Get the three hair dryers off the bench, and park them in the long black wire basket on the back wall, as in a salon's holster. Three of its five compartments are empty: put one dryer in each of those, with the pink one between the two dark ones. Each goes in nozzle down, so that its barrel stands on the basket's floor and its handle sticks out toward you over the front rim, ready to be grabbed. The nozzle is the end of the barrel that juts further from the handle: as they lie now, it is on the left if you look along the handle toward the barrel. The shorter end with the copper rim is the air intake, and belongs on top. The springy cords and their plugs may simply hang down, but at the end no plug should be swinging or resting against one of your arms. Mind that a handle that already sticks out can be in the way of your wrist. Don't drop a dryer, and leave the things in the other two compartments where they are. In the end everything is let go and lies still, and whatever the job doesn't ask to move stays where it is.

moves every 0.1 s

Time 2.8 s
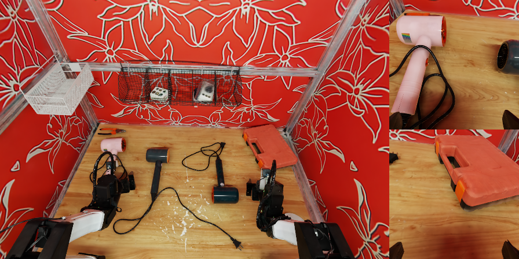C547 R580700360517542589598486488096 L422698366488543589599500513096

R499501500498502503500 L506501498499501499500
R498502501496504506500 L513502496498502499500
R495502502492510512500 L527503490495505497494
R492497504490515517500 L537503486493506496494
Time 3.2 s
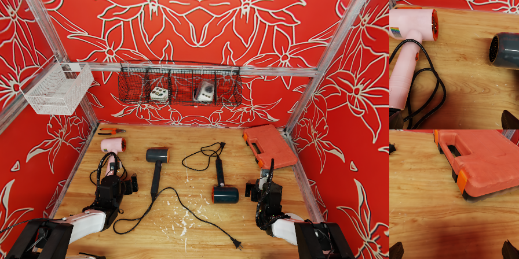C547 R579703360517550585598491485096 L428699364493547588600499508093

R489493503487521523500 L547501480491507496488
R489496497482526526500 L551500476490507495491
R487501489478529528500 L548501476489506496488
R486504482475531528500 L541503477489504496492
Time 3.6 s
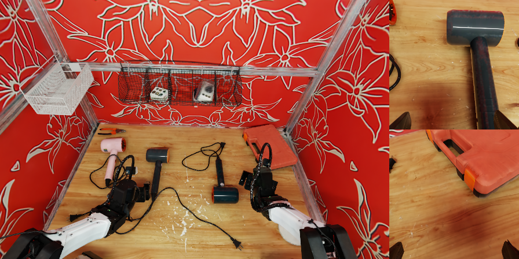C547 R573698363518564574593513466096 L446700356508556583600494495078

R486506476473533527500 L530506481489502497489
R485509473471534525500 L523507483490501497493
R483509470470535523500 L514504489493499498500
R481507467469535522500 L510501493496498498500
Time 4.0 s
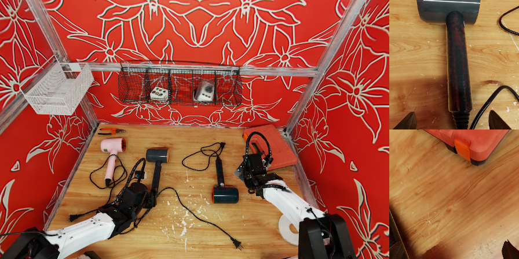C547 R566697361517584552573524437096 L455704349513564576599491491069

R478502465470536521500 L505498498498498499500
R477498463470536520500 L501496502
R474495462469536519500 L500495504
R473493461468536518500 L500494505
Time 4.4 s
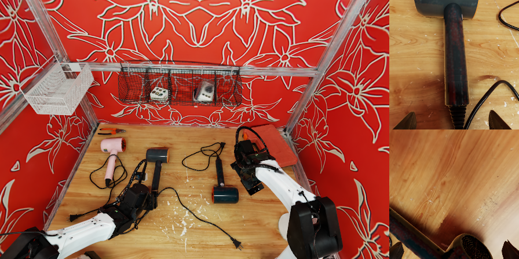C547 R557694357510596526543519412096 L455704348513565574599490491069

R473492462469534515500 L500494505
R473491462470532514500 L500494505
R477492465473528511500 L500495504
R480492468476524509500 L499497502
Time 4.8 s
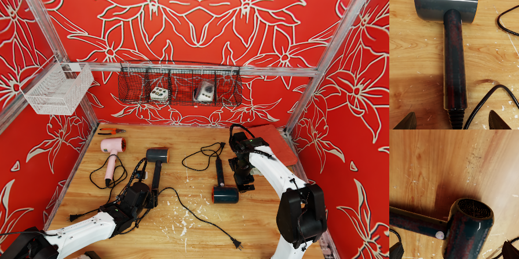C547 R550692353499600505517506402096 L456703349513565575599489492069

R485493472481518506500
R488494477484513504500
R493495481488508502500
R496497485491504500500
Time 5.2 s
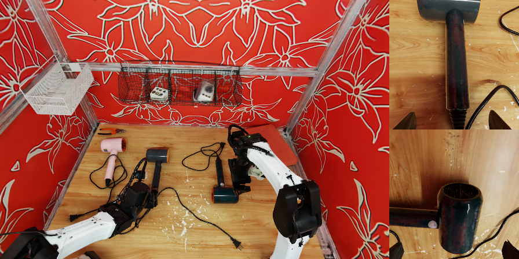C547 R545690349492599494502494400096 L455703349512565575599490493069

R499498486493502499500
R500498488494501498500
R500498489494501498500
R500498489494501498500
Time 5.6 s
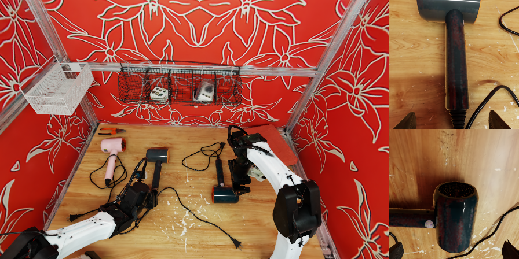C547 R545690348492599492501492400096 L455703349512565575599490493069

R500499491495500499500
R500500494497500499500
R501500496
hold
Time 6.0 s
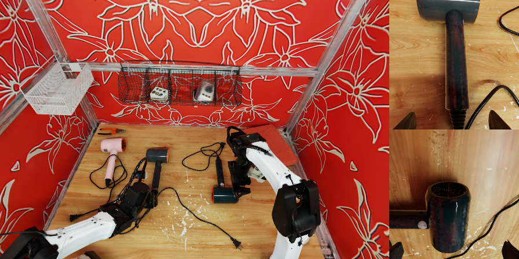C547 R545689346492599488500488401096 L455703349512565575599490493069

hold
hold
hold
R500507502 L503504505501499500500
R501514503501501500500 L505508509503499500500
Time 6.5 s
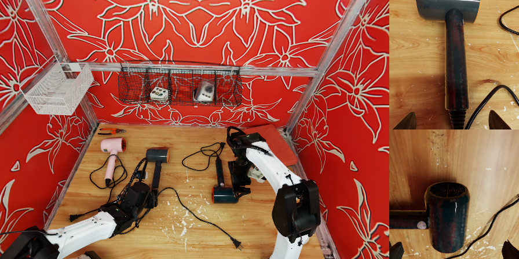C547 R545690346492599488500488401096 L456704349512565575599491493069

R501529503501502500500 L508516520504498500500
R502543503501503500500 L509519530506497500500
R501548503502503501500 L508518535507498499500
R498547505503502501500 L507512539508499497500
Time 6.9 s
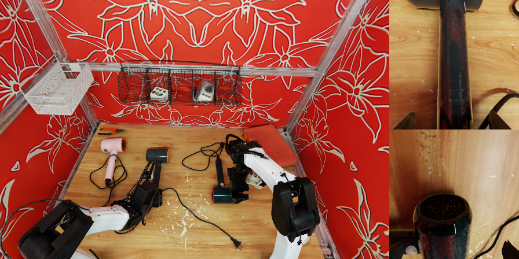C547 R546701344493599486499486401096 L458714355508567574600494494069

R497538507504502501500 L506503536509499496500
R496530508505501502500 L505501531507500496500
R496522507504501502500 L506500522506502497500
R497518504503500501500 L504502516504502498500
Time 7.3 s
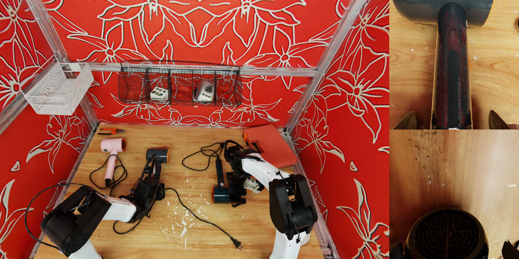C547 R545710345492599488497488401096 L459716363508563577600492496069

R497513503 L502501510503502499500
R498510501 L501500506
R499507500 L500499504
R500506499 L500500503
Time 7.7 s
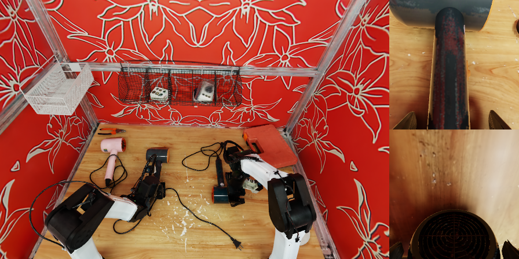C547 R545711346492599490498489401096 L460716365509562578600491495069

R501506498 L500501502
R501506497 L499501501
R501504498500500500460 L500501500500501500460
R500502500500500500460 L499502499500501500460
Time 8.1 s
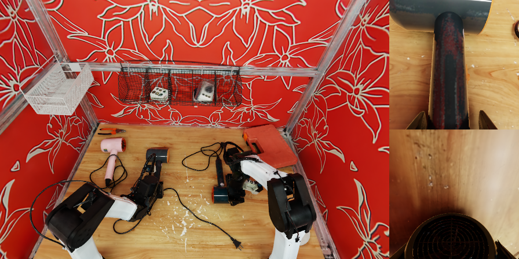C547 R545712345492599489498489401075 L460716366510561579599491494042

R500501501501500500460 L500502499499501500460
R500500500500500500460 L500502498499500500467
R500501500500500500460 L499502498499500500467
R500501500500500500460 L499502499499500500467
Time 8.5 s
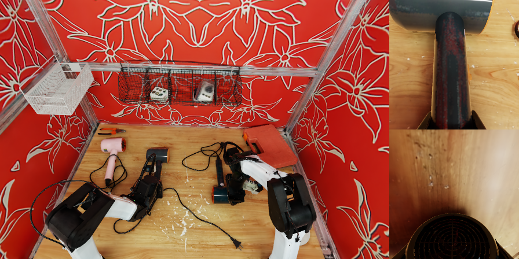C547 R545712346492599489498489401073 L460716366510561579599491494034

L499502498
L499502499
L499502498
L499502499
L499502498
L499502498
L499502498
L499502498
L499502498
L499502498
L499502498
L499502498
L499502498
R500492500 L500502499
R500483501 L500502499
R501463500500499500490 L499502499
R502442500501498500490 L500502499
R510439497503485501490 L499502499
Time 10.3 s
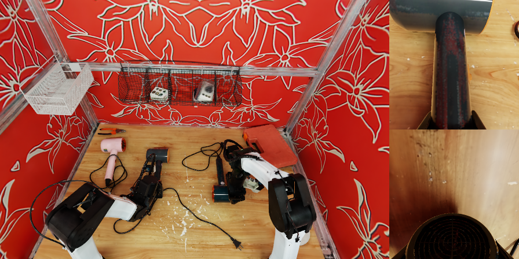C547 R545707346493599487499487401073 L460716366511560579599491494034

R519444493506472502490 L500502499
R527456485506461501490 L499502499
R531464484507456501490
R532472483506453501490 L500494499
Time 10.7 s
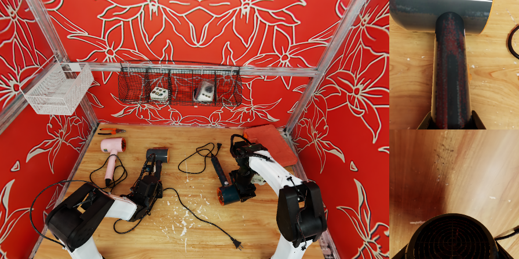C547 R551699342495599489530491405073 L460716366511560579599491494034

R531476483506451501490 L500485499
R530476484507450501490 L501465500
R529474485508449501490 L502446501
R529473486508449501490 L520431508503500490490
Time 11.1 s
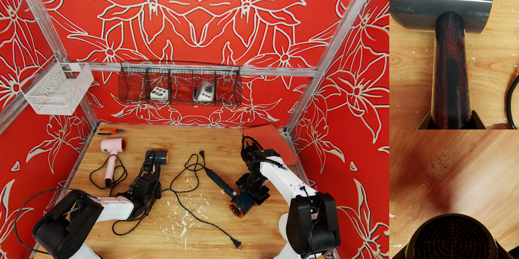C547 R561697337499600490567493426073 L459713362509568573600493494034

R530472487509449501490 L538418517508500479490
R530473486508449500490 L556410525513500468490
R530474485508448499490 L567403527515500462490
R526475486507451499490 L572398526516500458490
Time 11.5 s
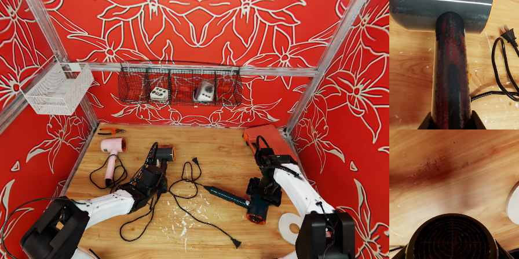C547 R571693332502600496592497462073 L471702362522570568596473496034

R524477486507453499490 L572393526516500456490
R519479488506460499490 L571388526516499456490
R515480489505465499490 L571385525515499456490
R510482492505472499490 L571383523514499456490
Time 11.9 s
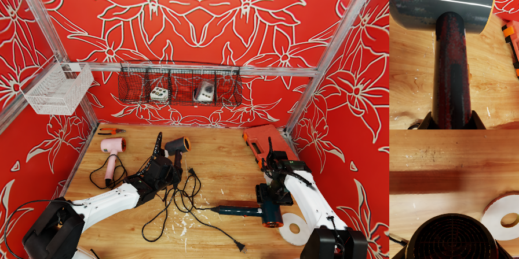C547 R577691330503600500600497495073 L489685364542560568583444498034

R507484493504478499490 L571384521513500456490
R504485494503485500490 L569387519512500457490
R503486496503491500490 L567387516512501457490
R502486496503494500490 L566383514512500456490
